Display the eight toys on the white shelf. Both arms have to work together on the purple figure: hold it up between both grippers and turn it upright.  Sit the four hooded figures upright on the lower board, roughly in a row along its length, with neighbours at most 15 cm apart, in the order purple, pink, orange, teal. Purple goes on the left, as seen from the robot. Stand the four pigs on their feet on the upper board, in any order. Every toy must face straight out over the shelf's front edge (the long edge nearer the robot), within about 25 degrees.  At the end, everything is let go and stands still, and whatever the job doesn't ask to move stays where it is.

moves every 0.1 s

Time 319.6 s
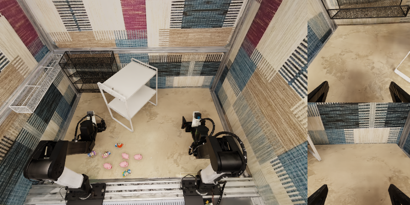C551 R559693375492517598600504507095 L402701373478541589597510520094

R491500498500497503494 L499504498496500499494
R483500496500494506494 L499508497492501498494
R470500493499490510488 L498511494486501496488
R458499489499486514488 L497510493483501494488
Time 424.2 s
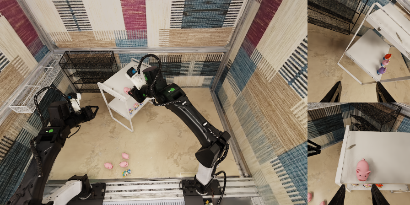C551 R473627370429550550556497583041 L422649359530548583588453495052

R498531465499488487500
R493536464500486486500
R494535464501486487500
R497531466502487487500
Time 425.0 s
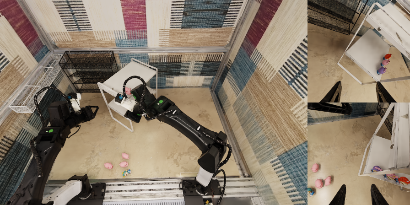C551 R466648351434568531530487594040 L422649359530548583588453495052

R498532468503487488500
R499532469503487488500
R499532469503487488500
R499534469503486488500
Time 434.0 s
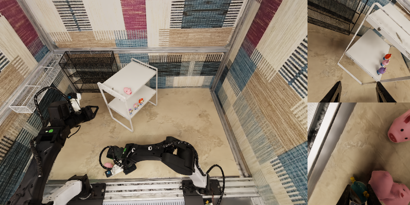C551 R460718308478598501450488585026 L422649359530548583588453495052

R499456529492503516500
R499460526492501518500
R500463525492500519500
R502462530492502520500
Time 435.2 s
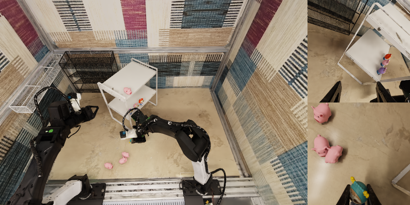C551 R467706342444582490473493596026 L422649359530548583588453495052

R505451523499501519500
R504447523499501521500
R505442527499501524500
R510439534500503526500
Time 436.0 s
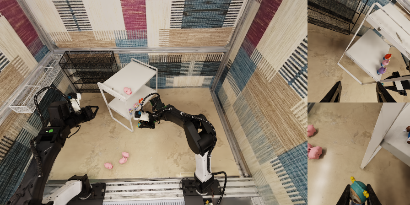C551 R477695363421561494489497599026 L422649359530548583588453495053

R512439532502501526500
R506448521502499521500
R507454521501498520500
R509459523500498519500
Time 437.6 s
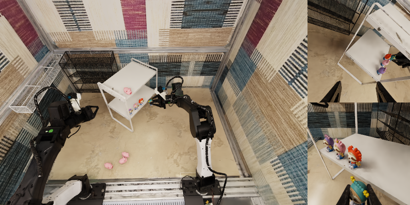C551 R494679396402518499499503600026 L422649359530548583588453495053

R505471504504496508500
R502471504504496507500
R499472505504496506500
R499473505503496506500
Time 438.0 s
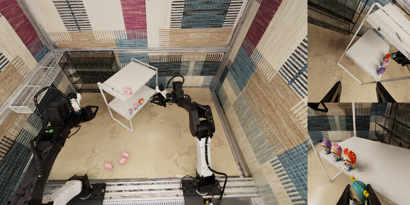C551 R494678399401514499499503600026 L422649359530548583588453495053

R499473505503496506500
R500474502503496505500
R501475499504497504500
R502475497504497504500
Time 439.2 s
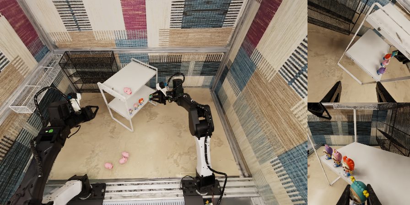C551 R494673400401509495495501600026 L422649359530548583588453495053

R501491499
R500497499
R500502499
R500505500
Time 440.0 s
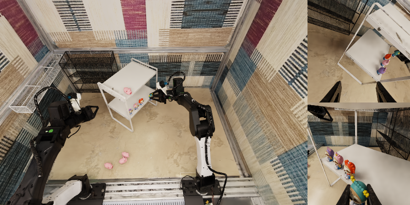C551 R494671400401509495495500600026 L422649359530548583588453495053

R500503501
R500503501
R500503501
R495502503500502500500
R491501504500504499500
R486501506500505499500
R484502508499505499500
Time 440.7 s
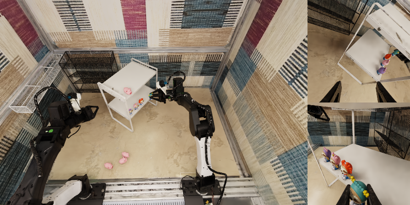C551 R493671401400510498498500600026 L422649359530548583588453495053

R484501505500503500500
R483503504
R485504506
R486506507500503499500
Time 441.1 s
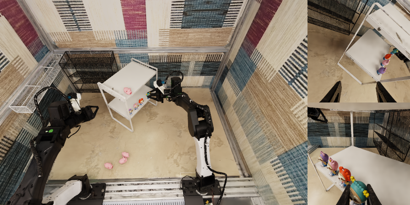C551 R489669402400510499499500600026 L422649359530548583588453495053

R488507507
R487508508
R487509508
R486510509
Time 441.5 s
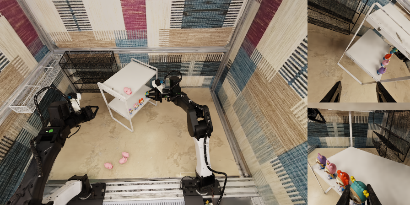C551 R487669402401510500500499600026 L422649359530548583588453495053

R487513508
R489515508
R492514507
R493513507
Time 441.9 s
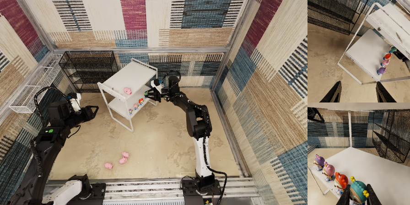C551 R486669402401510500500500600026 L422649359530548583588453495053

R493511506
R493512506
R494511505
R496507503
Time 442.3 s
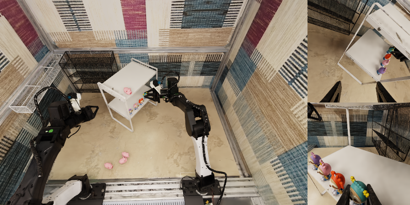C551 R484672404401511501501501600026 L422649359530548583588453495053

R499501502
R500497501
R501497500
hold
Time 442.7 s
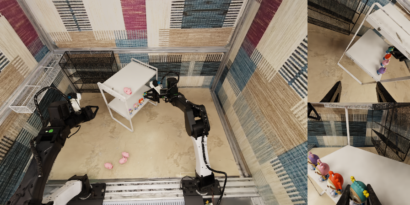C551 R484672404401511501501500600026 L422649359530548583588453495053

hold
R501502499
R501505499
R501505499
R501508499
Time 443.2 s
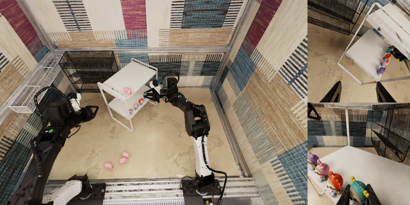C551 R484672404401510501501499600026 L422649359530548583588453495053

R501511499
R501513499
R501515499
R501517499497500500500
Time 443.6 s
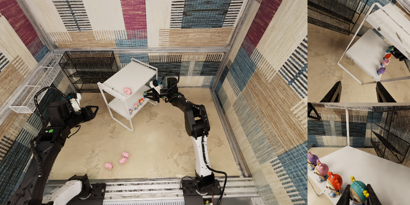C551 R484672405400510502501497600026 L422649359530548583588453495053

R501517498496500500500
R501516498496500499500
R501515497496500499500
R501514497496499499500
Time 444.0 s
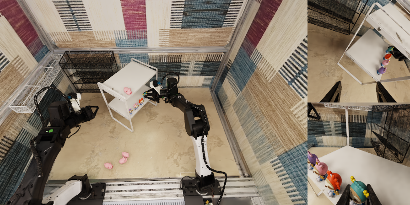C551 R484672405400509502501497600026 L422649359530548583588453495053

R501514497496500499500
R501514497496500499514
R501513497497500499507
R501508499
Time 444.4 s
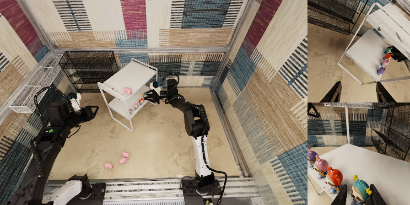C551 R484675404401510502501499600035 L422649359530548583588453495053

R501504500
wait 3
R500499500
R500498500
R500498500500500500509
R500498500500500500509
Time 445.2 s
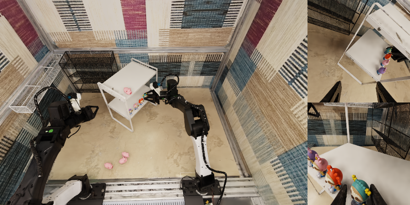C551 R484676404401510501501500600039 L422649359530548583588453495053

R500498500500500500506
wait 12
R500498500
R500498500
R500498500
R500498500
R513496500
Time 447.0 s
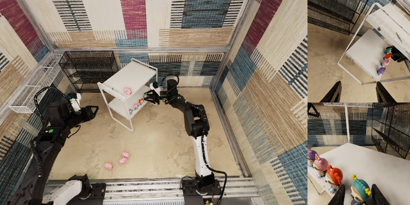C551 R484676404401510501501500600042 L422649359530548583588453495053

R525494500
R537492498
R547489497
R548485494
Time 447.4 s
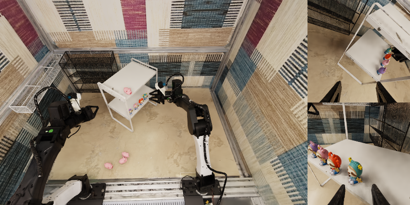C551 R495677406401511504504502600042 L422649359530548583588453495053

R527485476504497496526
R506488459507496492526
R487493448509495488513
R477501446509495485500
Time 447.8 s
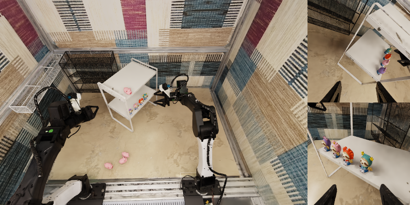C551 R499675398402518503502496600068 L422649359530548583588453495053

R475508451509495484500
R478516455508496482500
R482520457508496480500
R488516464508497482500
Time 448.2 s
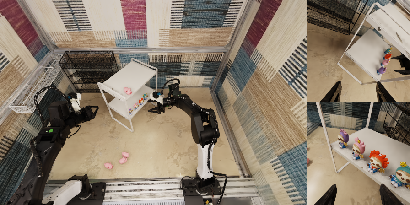C551 R490679384406534499494488599068 L422649359530548583588453495053

R488515464509496481500
R488516463509495479500
R493512472507496483500
R493513471507495482500
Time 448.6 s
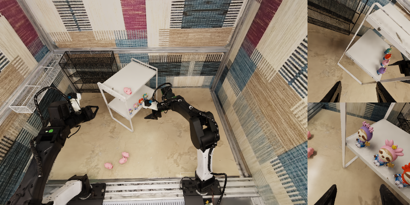C551 R485683374414550496485482597068 L422649359530548583588453495053

R494514470508494480500
R493515467509492477500
R490514463510490476500
R492512465511489476500
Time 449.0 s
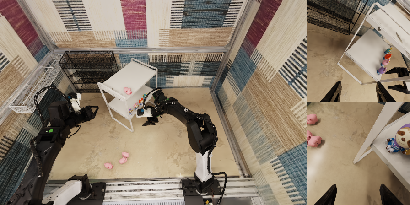C551 R480689364427568493472480594068 L422649359530548583588453495053

R494508471513490477500
R495506473514489478500
R494506473515489478500
R492508471515488479500
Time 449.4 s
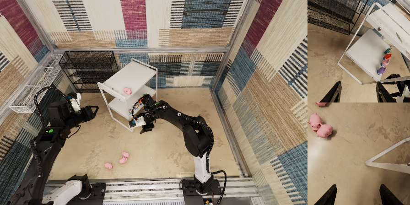C551 R476694354445583492455478586068 L422649359530548583588453495053

R491509470515487479500
R490511470516487480500
R489513471516487481500
R494511482512492486500
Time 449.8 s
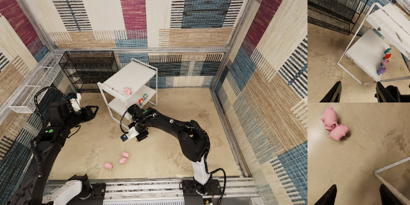C551 R470698342462592498438476574068 L422649359530548583588453495053

R494513483511492485500
R491517482512491484500
R494515487510493486500
R491517479510491485500
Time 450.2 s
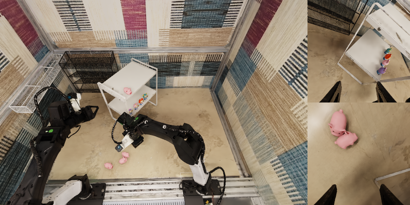C551 R465701335472596504428476565068 L422649359530548583588453495053

R492516478511490483500
R489515477514488482500
R488515473515486481500
R497513481511490485500
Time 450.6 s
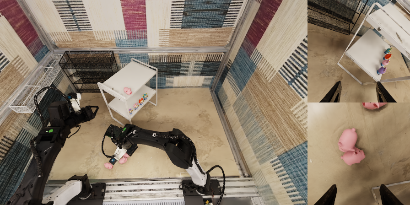C551 R459704326484598513417479551068 L422649359530548583588453495053

R501511488511492486500
R503510492510493487500
R500510493510493488500
R501510492508494489500
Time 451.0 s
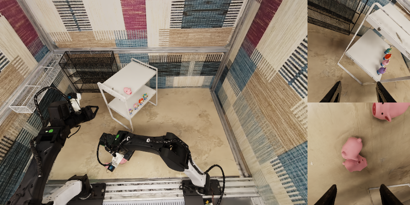C551 R457706322491597521412482544068 L422649359530548583588453495053

R502511492507494490500
R504511496506496491500
R504511499505496492500
R503512499505496493500
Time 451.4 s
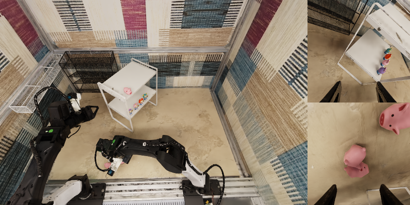C551 R456708320495597525409485539068 L422649359530548583588453495053

R503512498505496493500
R502512497505496493500
R502511498504497494500
R502508499503497495500
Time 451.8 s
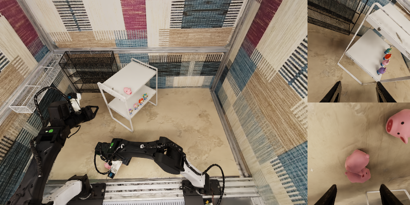C551 R455711319497596527408487536068 L422649359530548583588453495053

R503505501502498496500
R503503502502499497500
R503504501502499497500
R503504501502499497500
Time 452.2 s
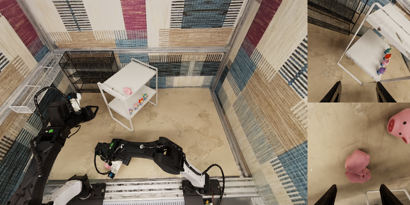C551 R456711319498596528407487536068 L422649359530548583588453495053

R503504501501499497500
R502503500
R502502499
R502500499
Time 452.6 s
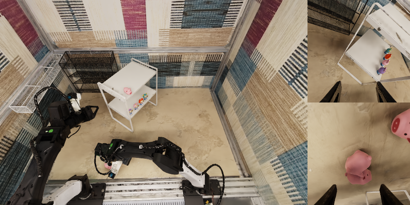C551 R456712319499596529407489535068 L422649359530548583588453495053

R502500499
hold
hold
hold
R500503502500497500500
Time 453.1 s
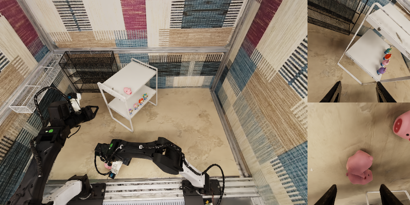C551 R456712319500596529407490534068 L422649359530548583588453495053

R500506505500494500500
R500512508500491500500
R500516511500491501500
R500515509500492501500
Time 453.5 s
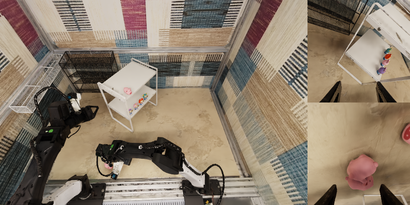C551 R456715320499596529404491526068 L422649359530548583588453495053

R498512510500494502500
R497510509500496503500
R498511507500497502500
R500513506
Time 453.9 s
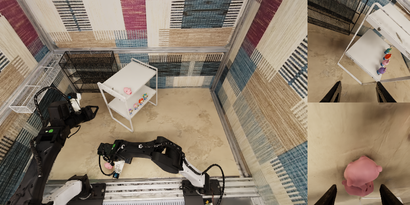C551 R456717321497595530403490522068 L422649359530548583588453495053

R500510506
R501512506
R501514506
R502514505
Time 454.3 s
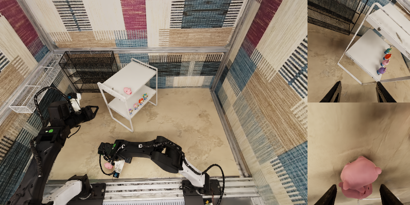C551 R455718322496595530403489520068 L422649359530548583588453495053

R503513503
R503510503
R502508503499501501494
R502507503499501501494
